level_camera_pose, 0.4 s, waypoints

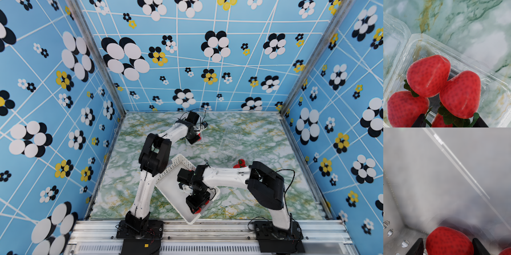R 18 855 204, -9 93 -35, 68 32 67, 47. L 5 847 607, 18 91 37, 58 20 -79, 46. Camera 885, -1 77 63, 100 1 0
R504714301491593465568532567047 L501712402518591537558520421046

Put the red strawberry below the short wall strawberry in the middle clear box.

R505714300491593465568532566037 L502710400518591537557521421046
